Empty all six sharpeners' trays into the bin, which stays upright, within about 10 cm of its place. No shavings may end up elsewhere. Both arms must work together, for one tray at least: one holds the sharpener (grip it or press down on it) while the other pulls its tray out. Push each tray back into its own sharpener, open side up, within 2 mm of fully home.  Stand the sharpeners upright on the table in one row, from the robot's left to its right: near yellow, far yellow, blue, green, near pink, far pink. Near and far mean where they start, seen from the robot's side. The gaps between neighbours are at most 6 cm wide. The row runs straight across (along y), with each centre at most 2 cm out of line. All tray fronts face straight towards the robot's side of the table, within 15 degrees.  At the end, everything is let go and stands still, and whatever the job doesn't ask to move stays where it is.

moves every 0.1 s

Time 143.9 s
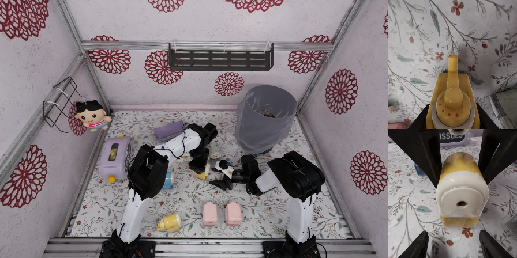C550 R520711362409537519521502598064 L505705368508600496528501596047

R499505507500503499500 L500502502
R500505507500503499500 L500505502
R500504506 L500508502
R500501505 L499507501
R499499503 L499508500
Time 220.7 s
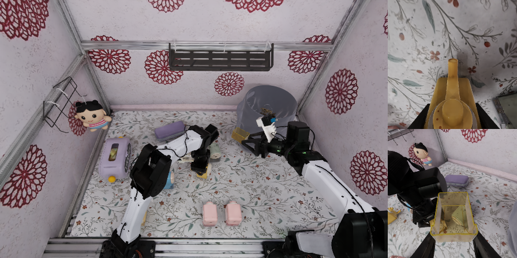C550 R550657374420535549559525577047 L507709369509600496528502596047

R490525488510495495500 L500510501
R488536484510494494500 L500510501
R490527487507496496500 L500510501
R491525488509496496500 L500510501
R490526489510496495500 L500510501
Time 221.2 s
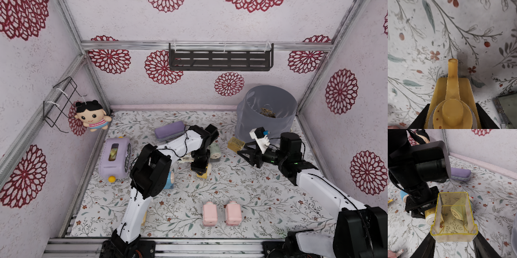C550 R547669370420536548556515581047 L507709369509600496528502596047

R489537485510495494500 L500510501
R491527489507496495500 L500510501
R491528491507496496500 L500510501
R490530492508496496500 L500510501
R488541487508495495500 L500510501
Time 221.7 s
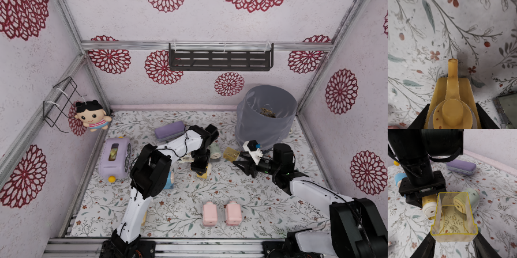C550 R544682366420538547552505585047 L507709369509600496528502596047

R488545487507495496500 L500510501
R488541491508496497500 L500510501
R488537493508497498500 L500510501
R490521496508498499500 L500510501
R491517497506499500500 L500510501
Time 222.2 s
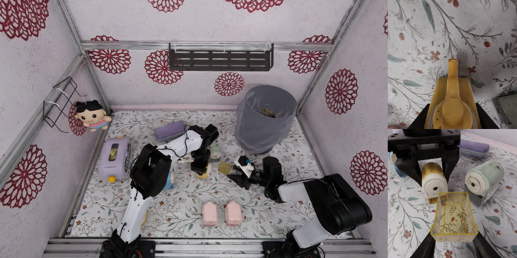C550 R540700362420541544548500587047 L507709369509600496528502596047

R492516499505500501500 L500510501
R492523497 L500510501
R493523494499500501500 L500510501
R492515495 L500510501
R492509494499500502500 L500510501
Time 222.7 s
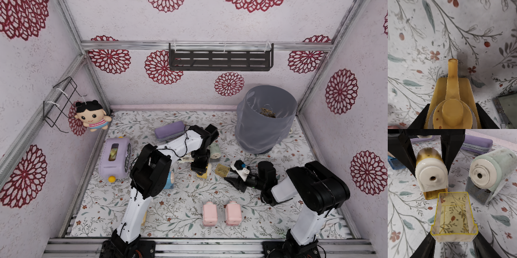C550 R538709363420541545548497588047 L507709369509600496528502596047

R493509493 L500510501
R494509492496500501500 L500510501
R495511491495500500500 L500510501
R495511491495499500500 L500510501
R495512491495499500500 L500510501
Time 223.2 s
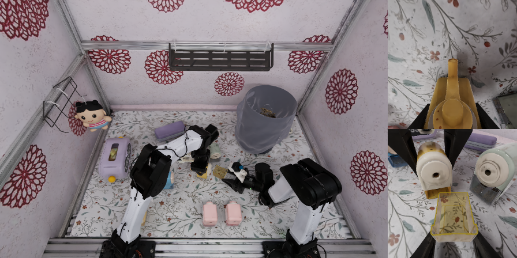C550 R536711362420541544548497588047 L507709369509600496528502596047

R495511492495500500500 L500510501
R496507493496500501500 L500510501
R497503494497500501500 L500510501
R498502495497500501500 L500510501
R498503494497500501500 L500510501
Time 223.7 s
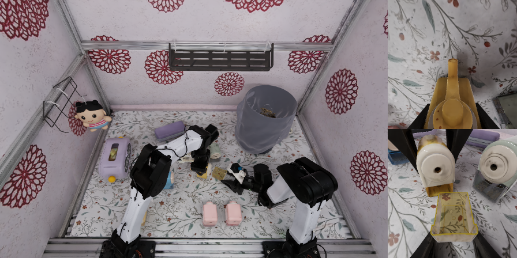C550 R535713361420542544547498588047 L507709369509600496528502596047

R498503494497500501500 L500510501
R499503495497500501500 L500510501
R500503495 L500510501
R501503496 L500510501
R500503497 L500510501
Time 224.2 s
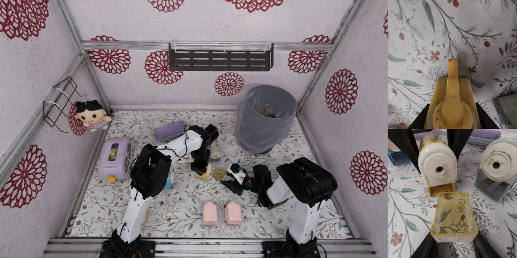C550 R535713361420542543548501588047 L507709369509600496528502596047

R500501498 L500510501
R500501498 L500510501
R500501498 L500510501
R500502499 L500510501
L500510501
L500510501
L500510501
L500510501
L500510501
R495500501 L500510501
R491500502501500501500 L500510501
R487499503501501502500 L500510501
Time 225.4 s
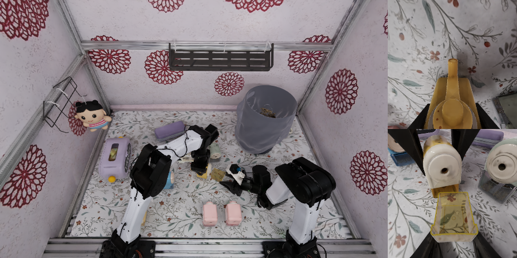C550 R533713360419541542546501589047 L507709369509600496528502596047

R488499505501502503500 L500510501
R493499506501502502500 L500510501
R494499506501502502500 L500510501
R494499506501502502500 L500510501
R494499506 L500510501
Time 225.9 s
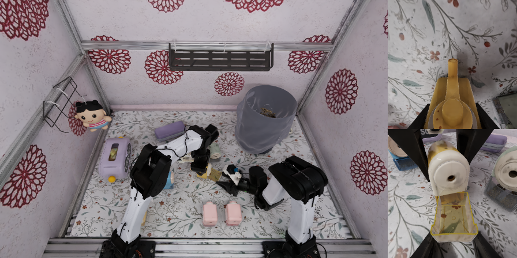C550 R529713360418538542546501589047 L507709369509600496528502596047

R495500506 L500510501
R496500506501502501500 L500510501
R497500505 L500510501
R498499505501502501500 L500510501
R499500504 L500510501
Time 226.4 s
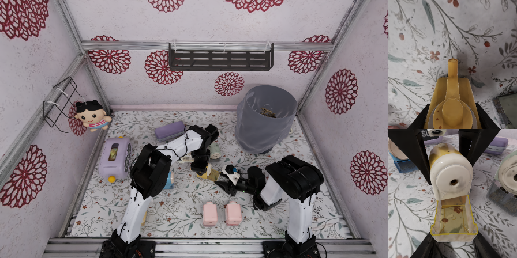C550 R527713360417537542546501589047 L507709369509600496528502596047

R500501504 L500510501
R500500504 L500510501
R501500504 L500510501
R501501504 L500510501
R501500504 L500510501
R501500504 L500510501
R500500503 L500510501
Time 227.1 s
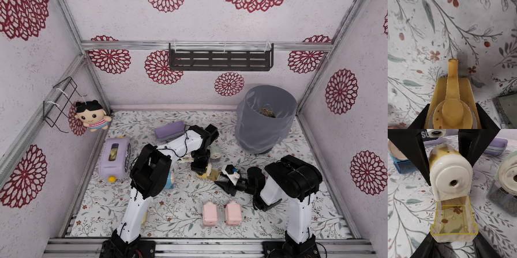C550 R527713360417536543546501589047 L507709369509600496528502596047

R500500503 L500510501
R500500502 L500510501
L500510501
L500510501
L500510501
L500510501
L500510501
R501500498 L500510501
R501500494 L500510501
R500500490 L500510501
R499500486 L500510501
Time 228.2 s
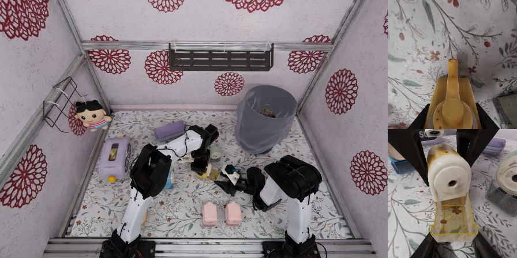C550 R527713360418536544548500588047 L507709369509600496528502596047

R499501486 L500510501
R500501488 L500510501
R500501490 L500510501
R500501490 L500510501
R499502490499497500500 L500510501
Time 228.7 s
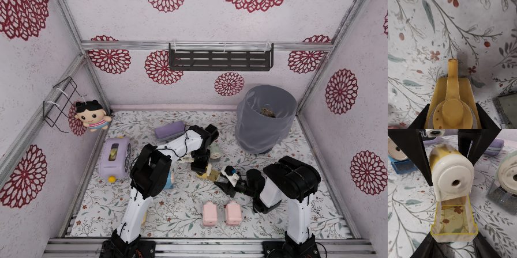C550 R527713359419536546549500587047 L507709369509600496528502596047

R498503490498497500500 L500510501
R496504492498493500500 L500510501
R495504493498489500500 L500510501
R494503496498488500500 L500510501
R495503497498487500500 L500510501
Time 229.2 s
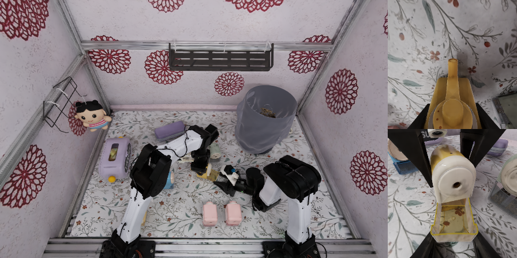C550 R526713360417536542546501589047 L507709369509600496528502596047

R495502497499488500500 L500510501
R496501497500489500500 L500510501
R497501496500491500500 L500510501
R498501495500493500500 L500510501
R499501494500494500500 L500510501
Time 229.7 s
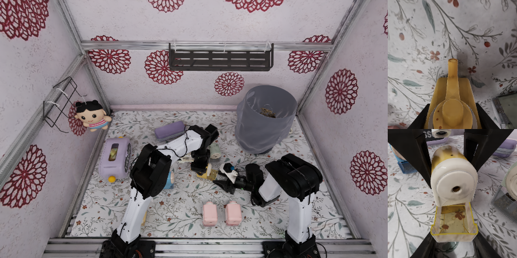C550 R525713361414536537540501592047 L507709369509600496528502596047

R499501494500495500500 L500510501
R499501494500495500500 L500510501
R499501494500496500500 L500510501
R499501494500496500500 L500510501
R499501494500496500500 L500510501
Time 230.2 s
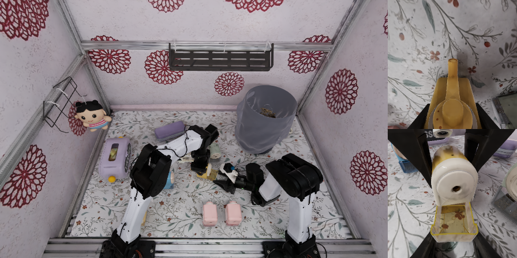C550 R525713361414536536538500592047 L507709369509600496528502596047

R499501494499497500500 L500510501
R499501495 L500510501
R499501496 L500510501
R499501496 L500510501
R499501496 L500510501
R499501496 L500510501
R499501496 L500510501
R499501496 L500510501
R499501496 L500510501
R499501496 L500510501
R499501497 L500510501
R499501497 L500510501
R499501497 L500510501
R496502498498493500500 L500510501
R493503499497488499500 L500510501
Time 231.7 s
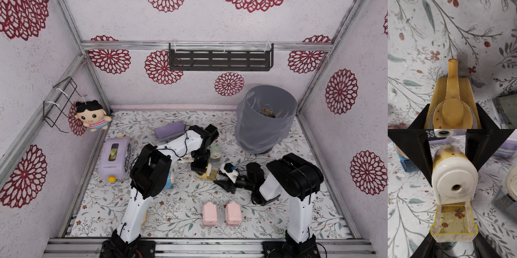C550 R525713362413536533536501593047 L507709369509600496528502596047

R486502505498487499500 L500510501
R481501508499489499500 L500510501
R479501509499492500500 L500510501
R479500509500495500500 L500510501
R481500508 L500510501
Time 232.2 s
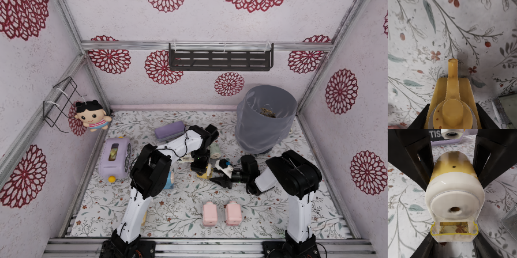C550 R520713364410537521524502597047 L507709369509600495528502596047

R484500507 L500510502
R488500506 L500510502
R491500505 L501510502
R493500504 L500510502
R494500504 L500510502
R496500504 L501510502
R499500503 L501510502
R499500503 L500510502
R499500503 L500510502
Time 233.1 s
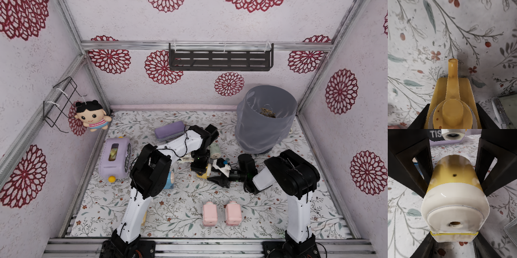C550 R518713365410538520523502597047 L507709369509600495528502596047

R499500503501501501519 L501510502
R499500503501501501519 L500510502
R500500505502502501512 L500510502
R503498510503504501500 L500510502
R503498510503504501500 L501510502
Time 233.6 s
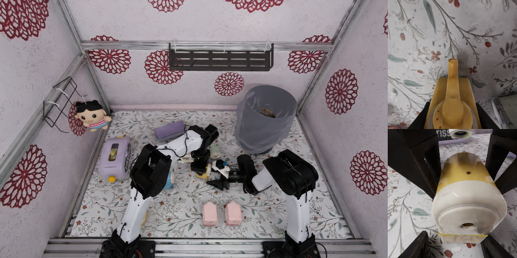C550 R517714363409537517520503598065 L507709369509600495528502596047

R503497510503504500500 L501510502
R506495509502504500500 L501510502
R508493507502503500500 L500510502
R508493506502503500500 L500510502
R509491505503503500500 L500510502
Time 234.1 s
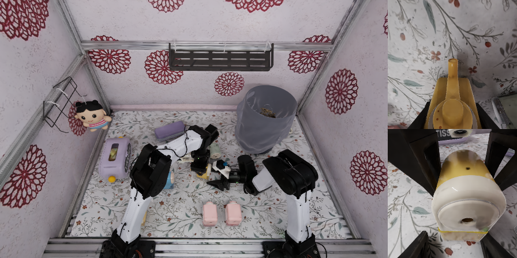C550 R517714363409537517520504598065 L507709369509600495528502596047

R510490505503503500500 L500510502
R511489505503503500500 L501510502
R508489506503502500500 L500510502
R505490506503502500500 L500510502
R503489506504501500500 L500510502
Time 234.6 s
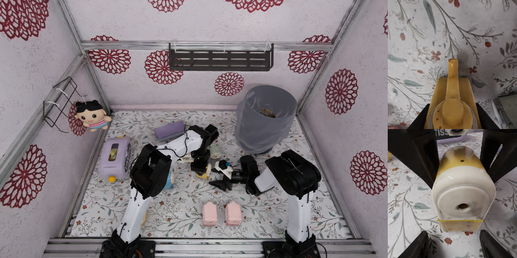C550 R520714362409538518522505598065 L507709369509600495528502596047

R502490506504501500500 L501510502
R502489506504501501500 L500510502
R502489506504501501500 L500510502
R502491506504501501500 L500510502
R501494504503501500500 L500510502
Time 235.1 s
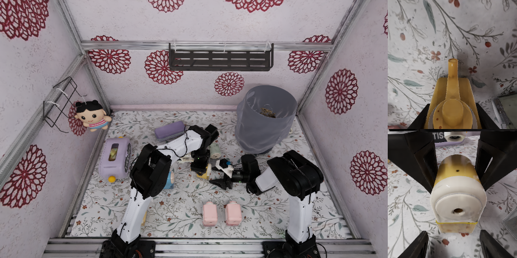C550 R520712364409537520522503597065 L507709369509600495528502596047

R500497502 L500510502
L501510502
L501510502
L500510502
L500510502
L500510502
L500510502
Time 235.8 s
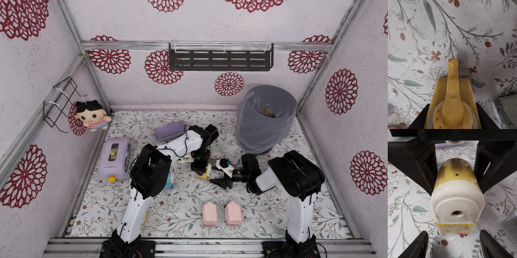C550 R520711364409537520522502597065 L507709369509600495528502596047

L501510502
R511496498 L500499500499499500490
R521491496499501499500 L499489498498500500490
R525482493496506497522 L499480498498501498490
R522475490493510494522 L500470500498501497490
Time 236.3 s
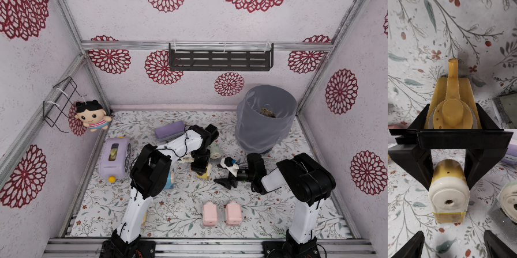C550 R526707364411538525528501596080 L507708369509599495528503596047

R518472487488514491513 L500459500499505496490
R518475487484518489500 L499451498500509495490
R519482487480521487500 L493443495501514494490
R521490487476523486500 L488435493502517493490
R519495493476523486500 L476437488503519493490
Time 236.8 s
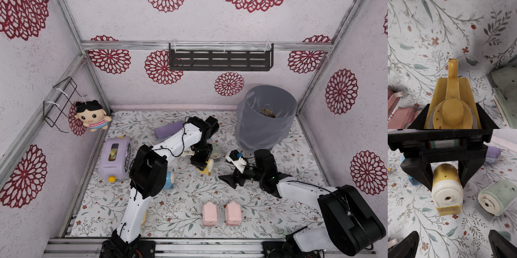C550 R532690360422550538547505588087 L508696369514599493540501592047

R516495500478522486500 L467439483504521493490
R513500501481519488500 L465451480503518495490
R510502503482518489500 L461467476501517497490
R508500505484518490500 L459480474500517498490
R505496508487517491500 L460485474499515499490
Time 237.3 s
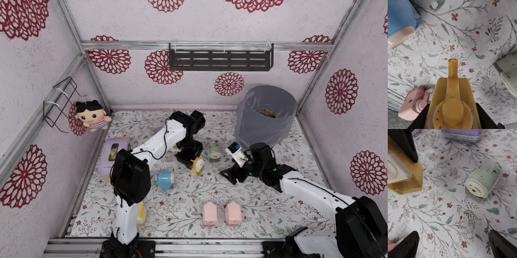C550 R535686361439567543565512575087 L496686362517598490557498582047

R502495512488518491500 L460483475501515498490
R501500515487518490500 L461481476502516498490
R500502515486518491500 L462482476502515498490
R500503517487518491500 L461482476502515498490
R499503518487519491500 L459484475502516499490
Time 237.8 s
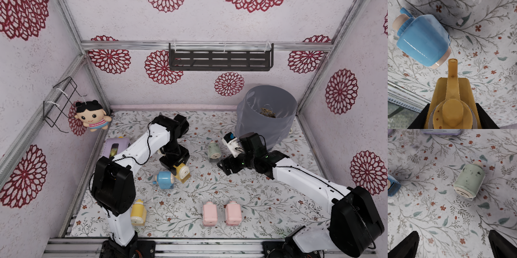C550 R533683366454577544579513560087 L482684354515598487570499572047

R497504518488518491500 L460486474501515500490
R496504520488518490500 L459486474502516501490
R496506521488518490500 L458487473503516501490
R496506521489517490500 L458488474503515502490
R495508520488518490500 L456487473503516503490
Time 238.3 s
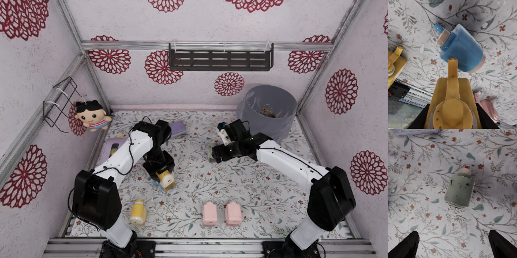C550 R529681376470586541590511543087 L468683346514598486580498560047

R495509520488518490500 L456488474504517504490
R495509519489517490500 L458489474503516504490
R497510516489516490500 L456490473504516505490
R499510512490515491500 L455490473505517506490
R500510510491513492500 L458491474505517506490
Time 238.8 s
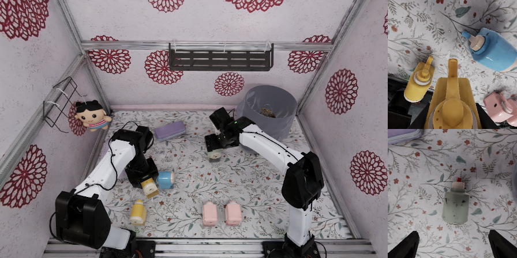C550 R525681385484592536596506526087 L454682338509599489589498546047

R502511506492510492500 L458491473505518506490
R502511504493509493500 L457492473505518506490
R501510502494507494500 L459493473504517506490
R501510500495505495500 L458492472505518507490
R502510499496504496500 L458493472505519507490
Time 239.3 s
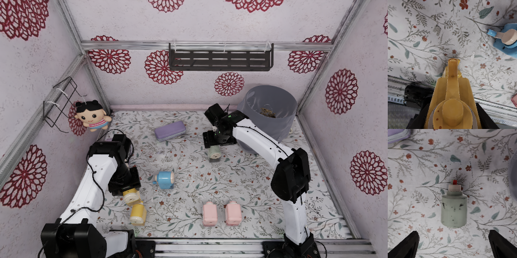C550 R525681387491594532598503519087 L439682329503600495595499531047

R502510499497503497500 L464494476504516507490
R501509500498502497500 L467498478503516506490
R500508501498502497500 L469502479503516505490
R500507501499502498500 L472507482502514504490
R500505501 L477508487503513504490
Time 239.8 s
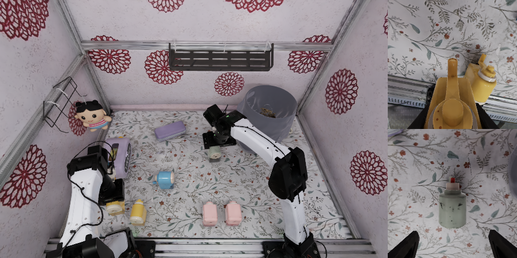C550 R525683387494595530599501517087 L427684321499600497598501519047

L483509493502513504490
L486511496502511504490
L488512498502510503490
L489513499502508503490
L491513500501507502490
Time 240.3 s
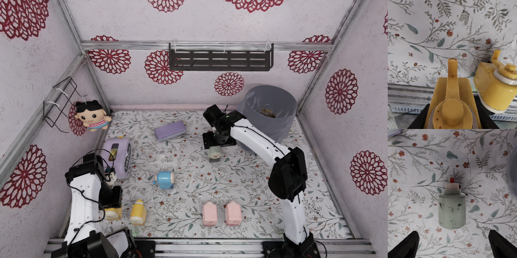C550 R525683387494595530599501516087 L424692318499600495600501509047

L493513501501507502490
L494514502500506502490
L494515502500505502490
L494509502500504502490
L494507502501504502490
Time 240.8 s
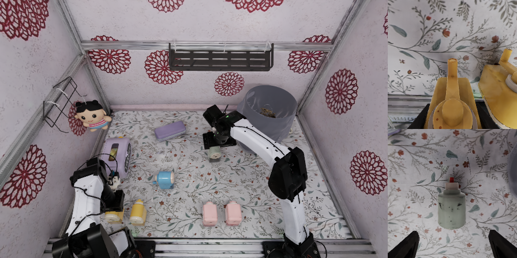C550 R525684387494595530599501516087 L424699318500600493600500502047

L494506503501503502490
L495507501500503502490
L495504500
L495503500500502502490
L496503500500502501490
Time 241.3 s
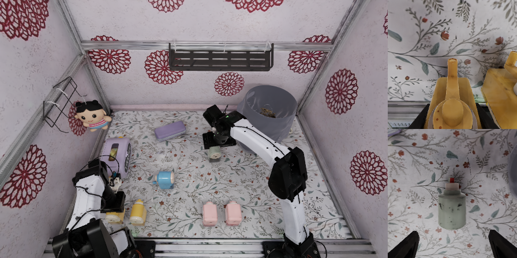C550 R525684387494595530599501516087 L424703318500600492600500499047

L496504498499502501490
L497505498499502501490
L497502498
L496499499
L496497500
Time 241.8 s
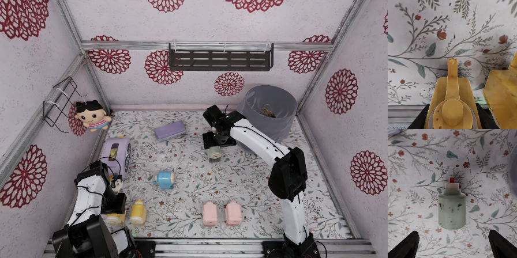C550 R525684387494595530599501516087 L424705318501600490600499498047

L496496500
L496496499
L496496499
L497496499
L497496499
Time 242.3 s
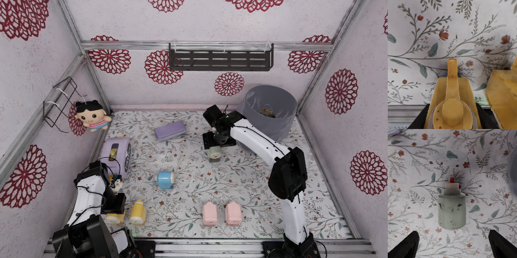C550 R525684387494595530599501516087 L423705318500600490600500497047

L498496500
L499496500
L500497501
L500497501
L500498502
